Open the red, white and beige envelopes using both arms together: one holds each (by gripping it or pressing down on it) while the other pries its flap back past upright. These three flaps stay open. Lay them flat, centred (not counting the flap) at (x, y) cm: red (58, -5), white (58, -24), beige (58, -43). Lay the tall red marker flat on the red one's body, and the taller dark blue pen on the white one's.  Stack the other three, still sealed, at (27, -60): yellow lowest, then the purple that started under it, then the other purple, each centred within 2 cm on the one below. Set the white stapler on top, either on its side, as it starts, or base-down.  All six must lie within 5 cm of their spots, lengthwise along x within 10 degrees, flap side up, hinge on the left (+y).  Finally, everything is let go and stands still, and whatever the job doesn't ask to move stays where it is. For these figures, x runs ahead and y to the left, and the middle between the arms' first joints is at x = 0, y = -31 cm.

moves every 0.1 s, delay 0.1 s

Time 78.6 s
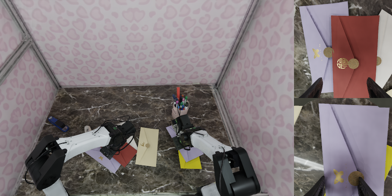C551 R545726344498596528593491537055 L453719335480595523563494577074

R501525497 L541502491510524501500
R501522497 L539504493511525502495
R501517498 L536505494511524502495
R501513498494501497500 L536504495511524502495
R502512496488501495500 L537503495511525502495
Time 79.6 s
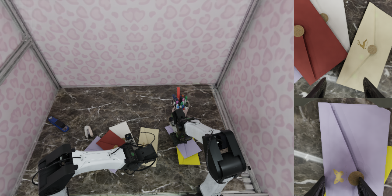C551 R545730349503599513592492538055 L483721327503588548596484524061

R506511478474501489500 L542501495513526500495
R506510478479501491500 L543501494513526500495
R506509479485500493500 L544499493513526500495
R505508480490500494500 L545499493513526500495
R505508481491500495500 L546498493513526499495
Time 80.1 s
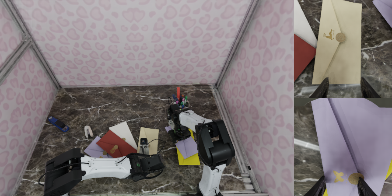C551 R545731349509599496592493539056 L497722324517583554598484493053

R504508484493500495500 L548496494513526498495
R504508486493500496500 L550494494513526497495
R504507488494500496500 L552493495513527496495
R503506490495500497500 L556492496513527495495
R503504492497500498500 L558491498512528495495
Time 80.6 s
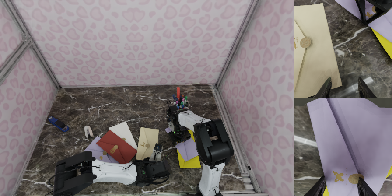C551 R545732346513599491591492540056 L512726322533577555591491459044

R502502495 L560491499512529494495
R501501497 L556491500511528494495
R501501498 L550491501510525494495
L544490502509522494495
L534488502507516493495
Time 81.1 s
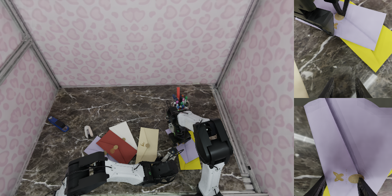C551 R546732344514598488591492540056 L529728322548572549574496433035

L529488504506513493495
L526488505505511493495
R499500502 L526489506505510493495
L524489506504509493495
L523490505504509493495
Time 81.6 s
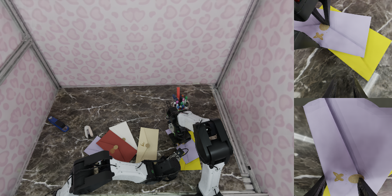C551 R546732344514598488591492540056 L535729323555570545564499423027

L523489504504509493495
L523489504504508493495
L521489504504507493495
L518488503503505493495
L515488503503504493495
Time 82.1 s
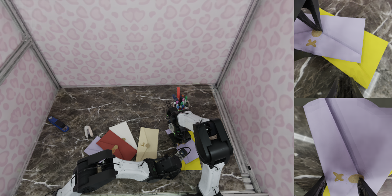C551 R546732344514598488591492540056 L539729323558570542558501419019

L513487503502503493495
L513487503502503493495
L512487503502502493495
L513487503502502493495
L511488502502501494495
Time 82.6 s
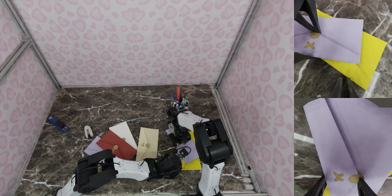C551 R546732344514598488591492540056 L540729324560569541556501417008

L509491502502501495495
L505495501501500497500
L502499500
hold
hold
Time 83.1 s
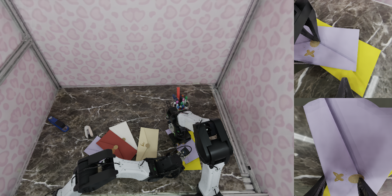C551 R546732344514598488591492540056 L543726324564565542555499417000

L499501500500500500508
hold
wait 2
L498501500
L502509501
L505516502
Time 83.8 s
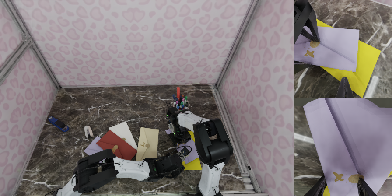C551 R546732344514598488591492540056 L543726324564564542555499417000

L505521502
L504519501
L503513501
L501515501
L499515500
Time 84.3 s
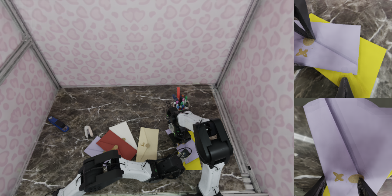C551 R546732344514598488591492540056 L545732325565563542555499417000

L497515499499500503500
L495515498498500504500
R500497500 L494515498498500505500
R500494500 L494515498498500505500
R500491501 L494515498498500505500
R500488502 L493515498498500505500
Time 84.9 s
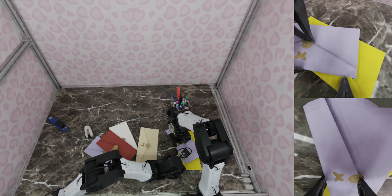C551 R546732344514598488591492540056 L546732325567561543555498417000

R499485502 L493515498498500505500
R499483502 L493514498498500505500
R499483502 L493514498498500505500
R500485502 L492514498498500505500
R500485502 L492514498499500505500
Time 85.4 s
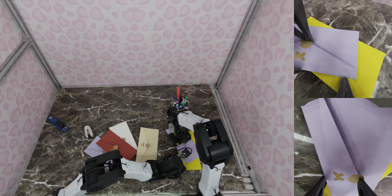C551 R546732344515598488591491540055 L546732325567561543555498417000

R500486502 L492513498499500505500
R500486502 L492513498499500505500
R500485502 L493512498499500504500
R500487502 L493512498499500504500
R500493501 L493512498499500504500
R501501498 L493511498499500504500
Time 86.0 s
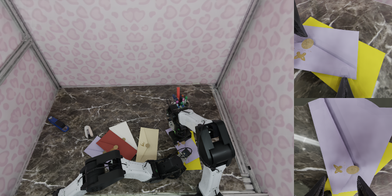C551 R546727345514599490591491540054 L546732325567561543555498417000

R501505497 L493511498499500504500
R501505498 L493511498499500504500
R500505499 L493511498499500504500
R500505499 L493511498499500504500
R501505499 L493511498499500504500
R501505499 L493511498499500504500
R500504499 L493511498499500504500
R500504499 L493511498499500504500
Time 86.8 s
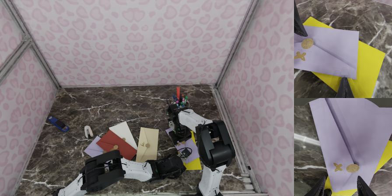C551 R546727344514598489591491540054 L546732325567561543555498417000

R500502500 L493511498499500504500
L493511498499500504500
L493511498499500504500
L493511498499500504500
L493511498499500504500
R500500499500500500518 L493511498499500504500
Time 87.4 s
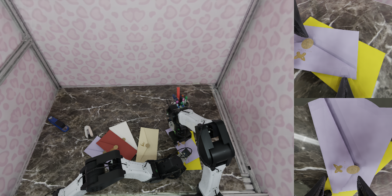C551 R546728344514598489591491540054 L546732325567561543555498417000

R500500499500500500518 L493511498499500504500
R500500500500500500510 L493511498499500504500
L493511498499500504500
L493511498499500504500
L493511498499500504500
R500504501499499502500 L493511498499500504500
R500508501499497503500 L493511498499500504500
R500510500499497503500 L493511498499500504500
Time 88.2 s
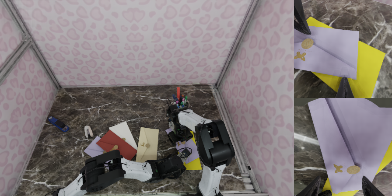C551 R546728344514598489591492540071 L546732325567561543555498417000

R500511499499497503500 L493511498499500504500
R500510500 L493511498499500504500
R501509501 L493511498499500504500
R501509501 L493511498499500504500
R501509501 L493511498499500504500
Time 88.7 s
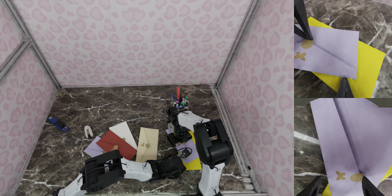C551 R545732344513598488590494543071 L546732325567561543555498417000

R501507501 L493511498499500504500
R502505501 L493511498499500504500
R502504500 L493511498499500504500
R501503500 L493511498499500504500
R502503500 L493511498499500504500
R502503500 L493511498499500504500
R502503500 L493511498499500504500
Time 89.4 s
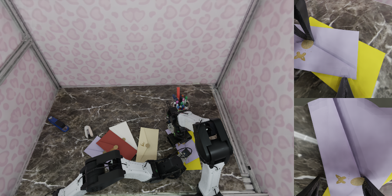C551 R545733344512599488590494543071 L546732325567561543555498417000

R501503500 L493512498499500504500
R501503500 L493511498499500504500
R501503499 L493511498499500504500
R501503499 L493511498499500504500
R501502499 L493511497499500504500
R501503499 L493511498499500504500
R501502499 L493511498499500504500
R501501499 L493511498499500504500
R501501499499500499495 L493511498499500504500
R501501499499500499495 L493511498499500504500
R501501499499500499494 L493511498499500504500
